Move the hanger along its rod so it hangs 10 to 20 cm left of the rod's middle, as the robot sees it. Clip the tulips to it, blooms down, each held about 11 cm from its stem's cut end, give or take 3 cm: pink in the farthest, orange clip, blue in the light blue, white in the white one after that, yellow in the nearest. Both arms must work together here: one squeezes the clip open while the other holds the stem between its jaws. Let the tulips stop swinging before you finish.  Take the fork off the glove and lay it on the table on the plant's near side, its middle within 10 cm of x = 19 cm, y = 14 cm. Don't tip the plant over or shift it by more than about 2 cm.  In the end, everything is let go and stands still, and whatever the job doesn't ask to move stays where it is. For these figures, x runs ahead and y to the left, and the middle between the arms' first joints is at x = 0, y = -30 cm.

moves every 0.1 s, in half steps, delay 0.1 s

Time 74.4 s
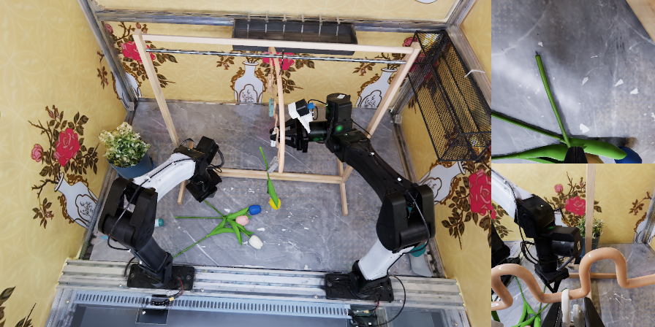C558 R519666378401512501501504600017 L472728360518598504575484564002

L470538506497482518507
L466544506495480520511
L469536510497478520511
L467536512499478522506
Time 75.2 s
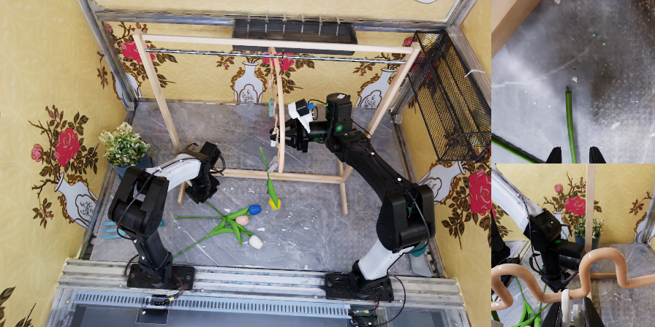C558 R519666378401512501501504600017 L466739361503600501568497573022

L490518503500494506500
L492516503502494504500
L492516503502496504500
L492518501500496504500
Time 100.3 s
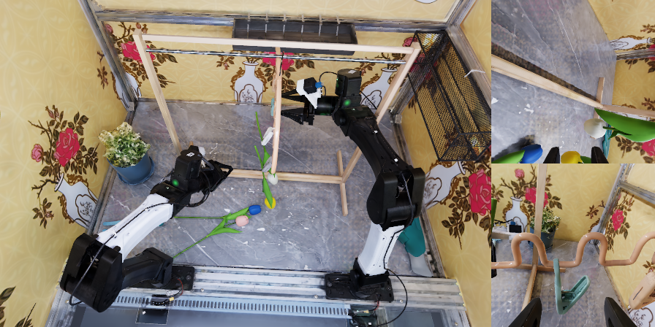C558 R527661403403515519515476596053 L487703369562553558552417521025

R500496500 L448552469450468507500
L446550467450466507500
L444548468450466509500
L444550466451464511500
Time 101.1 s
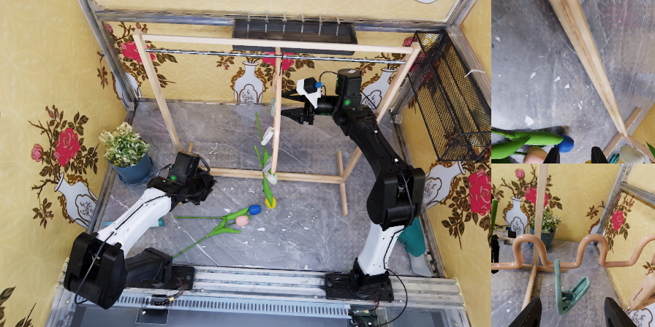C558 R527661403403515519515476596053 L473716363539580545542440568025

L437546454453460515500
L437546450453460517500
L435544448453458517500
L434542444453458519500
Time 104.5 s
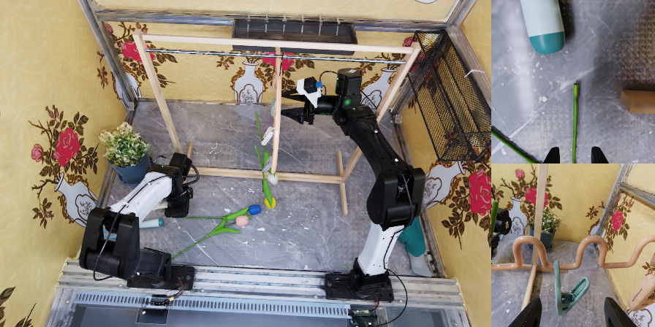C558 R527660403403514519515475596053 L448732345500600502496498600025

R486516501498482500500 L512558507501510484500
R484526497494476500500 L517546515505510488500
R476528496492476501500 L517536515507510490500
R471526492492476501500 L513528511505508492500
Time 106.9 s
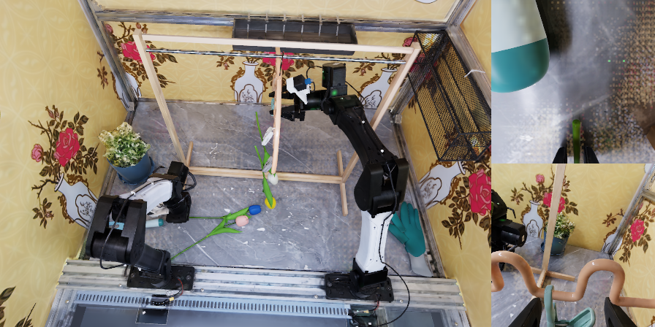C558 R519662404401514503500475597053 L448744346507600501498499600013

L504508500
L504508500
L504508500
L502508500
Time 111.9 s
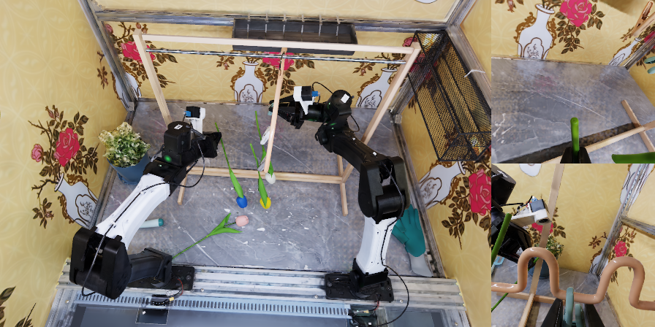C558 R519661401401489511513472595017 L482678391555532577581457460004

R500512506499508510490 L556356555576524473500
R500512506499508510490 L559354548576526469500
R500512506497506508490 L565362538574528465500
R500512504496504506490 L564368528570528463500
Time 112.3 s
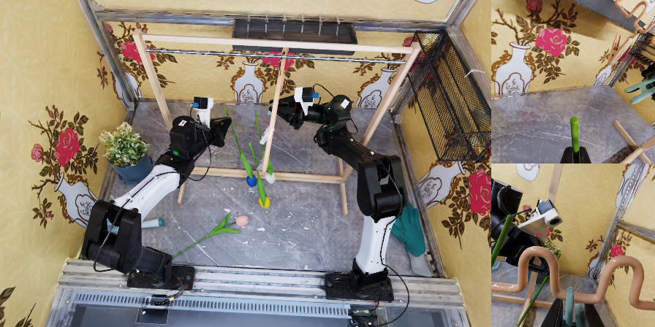C558 R519661402402486512516471595017 L489673401564512576573461445004

R500514504496504504490 L549376509558524468500
R502514504496504502490 L544382497554524468500
R502514504496504502490 L543384489552524469500
R500514504 L544398491548524469500
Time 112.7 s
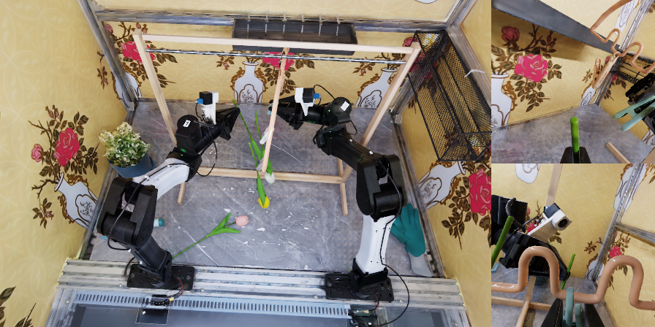C558 R519661402402484513517471594017 L495669406571492570564464432004

R500514504 L535414488539520475500
R500514504 L529416484537518478500
R500514504 L525414480537518478500
R500514504 L527420482535518478500
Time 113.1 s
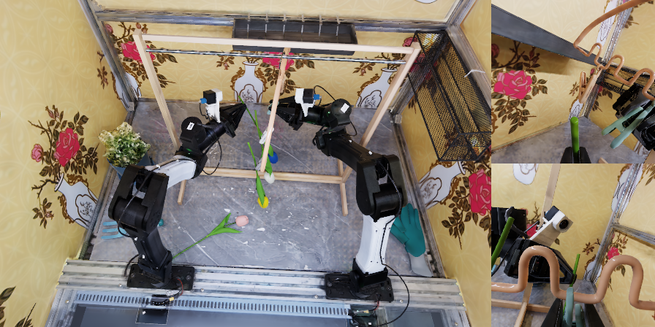C558 R519661402402483514518471594017 L500666408575479563555467423004

R500514504 L527432482533518480500
R500514504 L527434480531518480500
R500514504 L523434480529514482500
R500512502 L515434479523510484500
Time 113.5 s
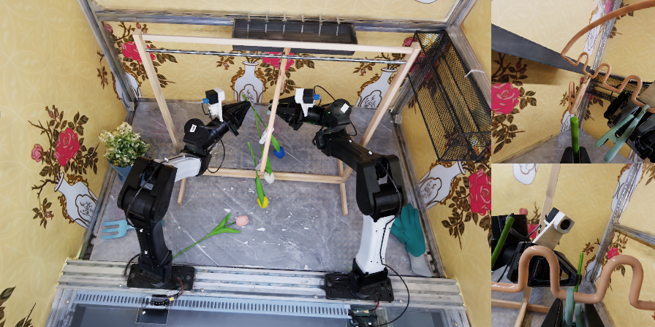C558 R519661402402483514518471594017 L503664408577469556549471418004

R500512502 L509438479519508489500
R500512502 L507442482517506489500
R500510502 L507446484515506491500
R500510502 L507448486515506491500
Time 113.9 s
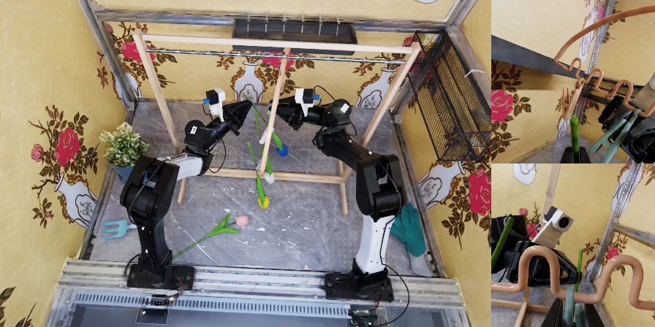C558 R519661402402483514518471594017 L504662407577465553546473416004

R500510502 L505458488512504493500
R500510502 L503476492506502496500
R500510504 L502490496
R500510504 L500494498
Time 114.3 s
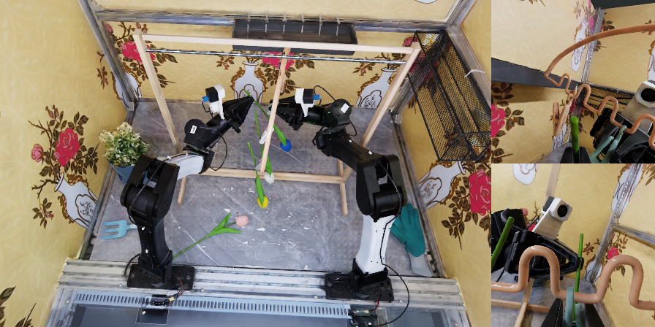C558 R519661402402483514518471594017 L505657406577460549543476413004

R500510502 L498496500
R500510502 L498496500
R500510502 L498496500
R500510504 L498496500
R500510502 L498496500
R500510502 L498496500
R500510502 L498496500
R500510502 L498496500
R498510502
R498510502 L508492497
R500510502 L516490495
R500510504 L520488495
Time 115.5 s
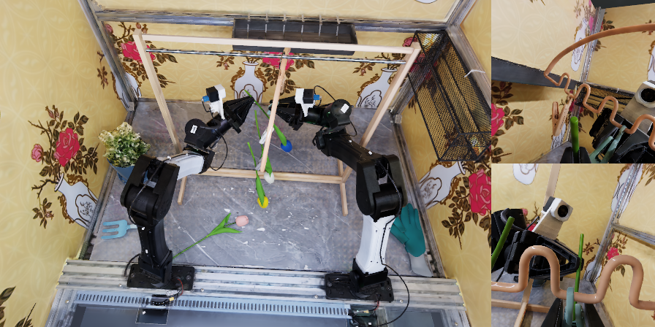C558 R519661402402483514519471594017 L506657405577460549543475413004

R500508502 L518488495
R500510502 L514490497
R500510502 L512490497
R500510502 L508492497
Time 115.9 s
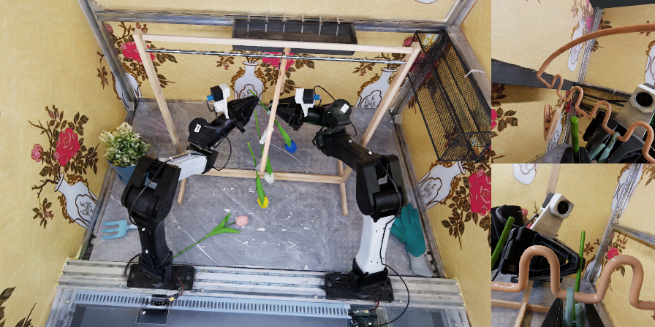C558 R519661402402483514519471594017 L509656404578460549542475413004

R500510502 L510492499503492514500
R500510502 L510492499502486524500
R498510502 L508492499501486522500
R498510502 L506496502503490514500
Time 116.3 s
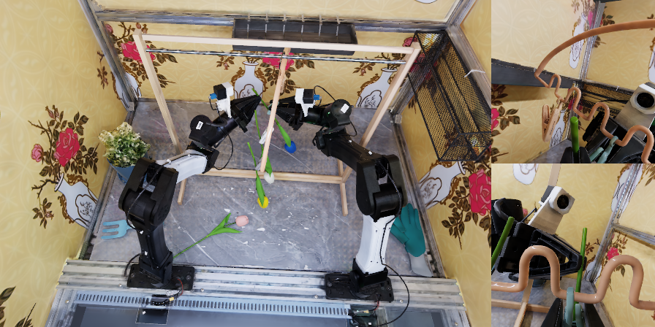C558 R519661402402483514518471594017 L510654404578464551545477414004

R500510504 L504512506501494510500
R500508504 L505522510498496506500
R500510504 L503518508498496506500
R500508502 L502514506
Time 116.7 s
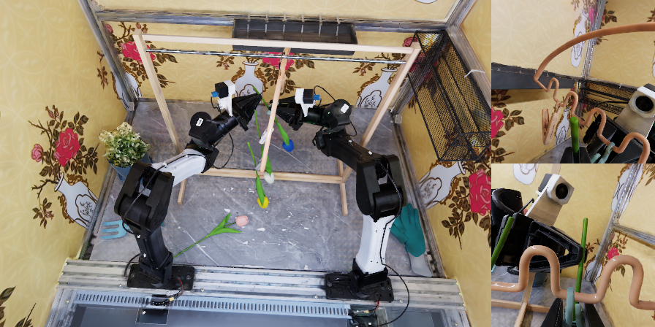C558 R519661402402483514518471594017 L510652404578467552548480415004

R500510504 L502512504
R498510502 L502510504
R500508502 L502508502
R500508502 L500506502
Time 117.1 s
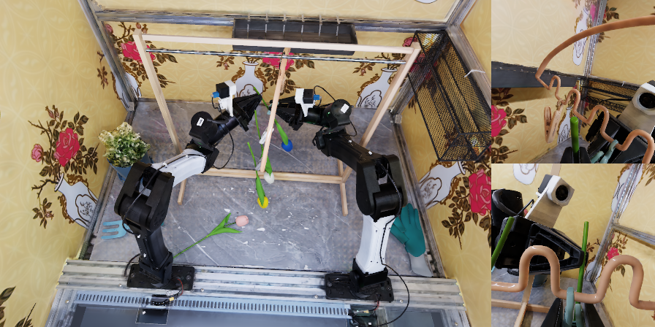C558 R519661402402483514518471594017 L511653404578468553550481415004

R500510504 L500506502
R498510502 L500506502
R498508502 L500506502
R500508504 L500506502
R500508504 L500506502
R500508504 L500506502
R500508502 L500506502
R500508502 L500506502
R500510502 L500506502
R498510502 L500504500
R498510502
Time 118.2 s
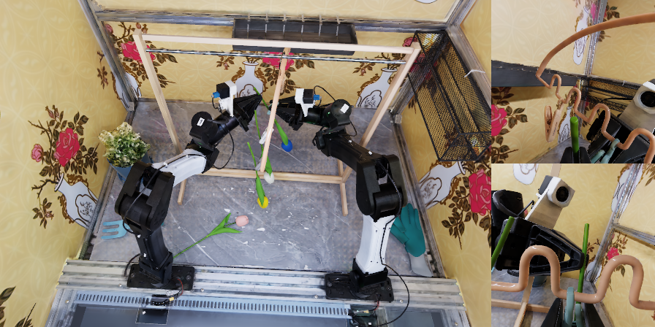C558 R519661402402483514518471594017 L511654404578468553550480415004

R500508502
R500508504
R501508508496500498537
R501506512496500498537
R501500514498500498528
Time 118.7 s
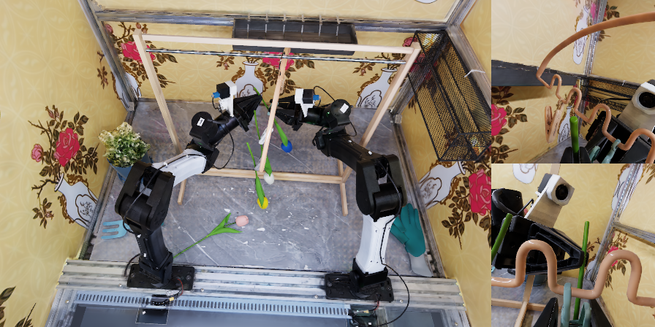C558 R519664403402485514518474595039 L511654404579468553549480415004

R504466504510500501500
R506434496520502507500
R506424494525502508500
R503422492527502508500
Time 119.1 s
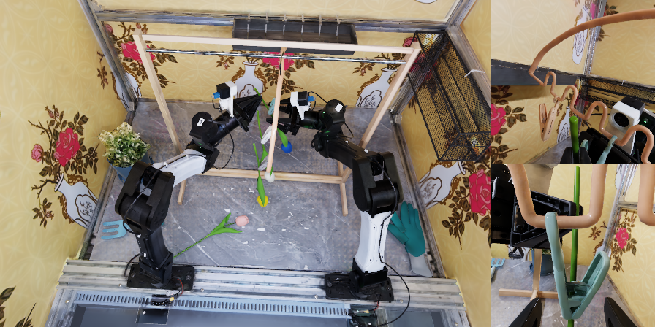C558 R518672405402490514516484597053 L511654404579468553549480415004

R503422492527502508500
R503420492527504508500
R506420494527504508500
R506426494525504508500
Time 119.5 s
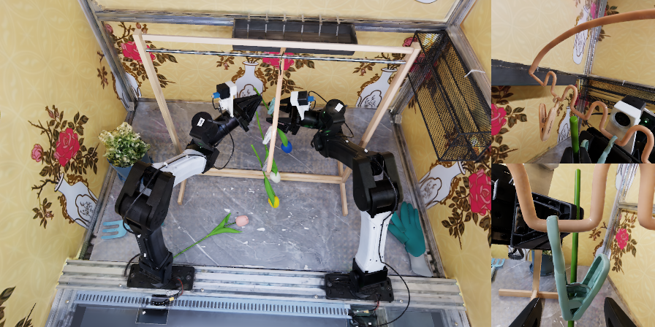C558 R518670405402489514516482597053 L511654404578468553549480415004

R505436492520504507500
R505452492514502505500
R503464492510502503500
R504474494506502504500
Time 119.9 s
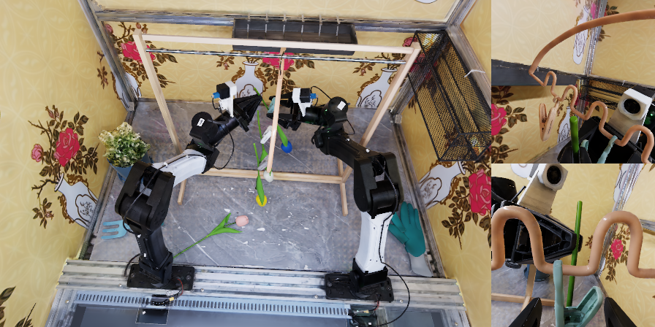C558 R519664404402485513517474595053 L511654404578468553550480415004

R502488498
hold
R500508502
R500508502
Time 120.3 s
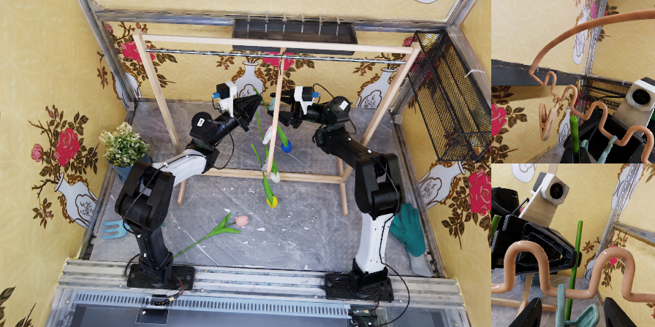C558 R519661404402484514518472594053 L511654404578468553550480415004

R500508502
R500508502
R500508502
R500508502
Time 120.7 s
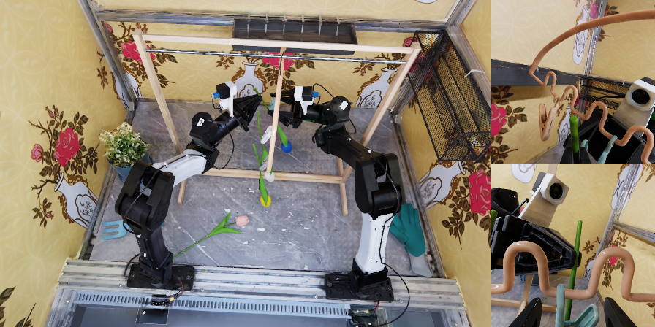C558 R519661404402484514518472594053 L511654404578468553550480415004

R500508502
R500508502
R500508502
R500508502
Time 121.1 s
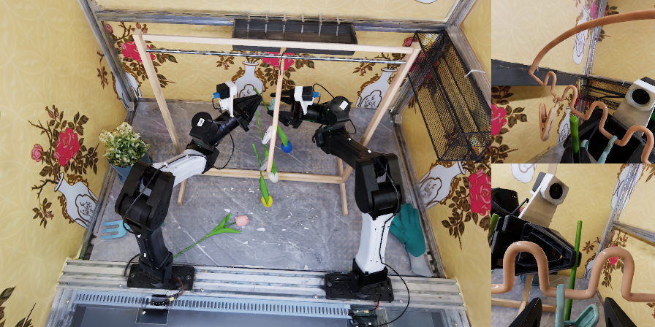C558 R519661404402484514518472594053 L511654404578468553550480415004

R500508502
R500508502
R500508502
R500506502
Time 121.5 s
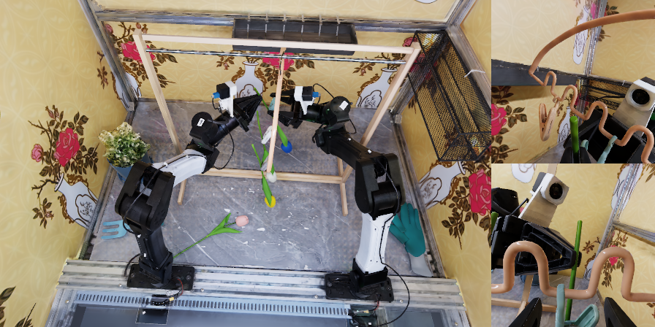C558 R519661404402484514518472594053 L511654404578468553550480415004

R500506502
R500506502
R500506502
R500504502
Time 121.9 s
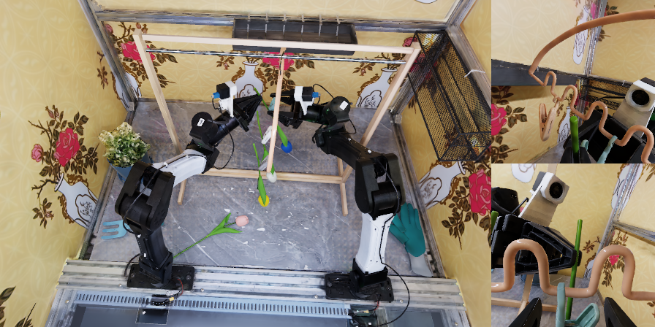C558 R519662404402484514518472594053 L511654404578468553550480415004

R500504502
hold
hold
hold
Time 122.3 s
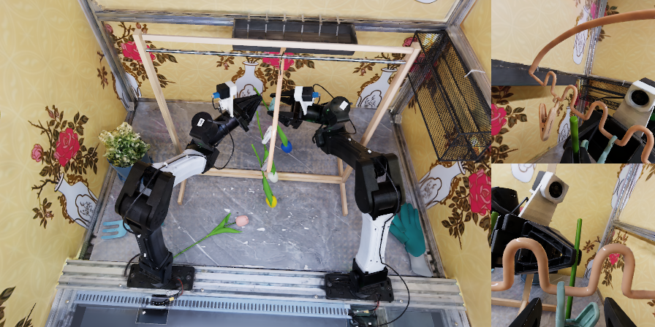C558 R519662404402484514518473595053 L511654404578468553550480415004

hold
hold
hold
hold
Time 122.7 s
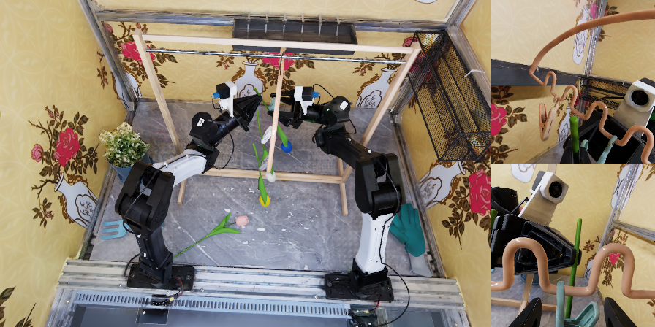C558 R519662404402484514518473595053 L511654404578468553550480415004

hold
hold
hold
hold
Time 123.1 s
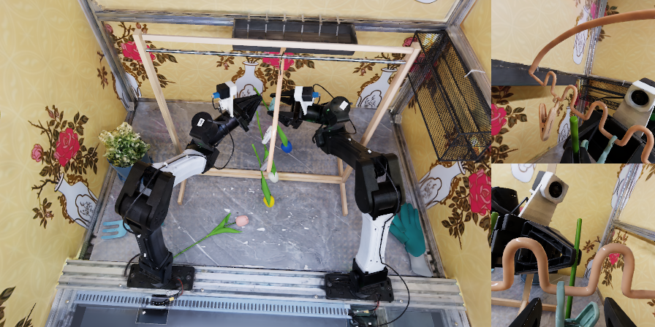C558 R519662404402484514518473595053 L511654404578468553550480415004

hold
hold
hold
hold
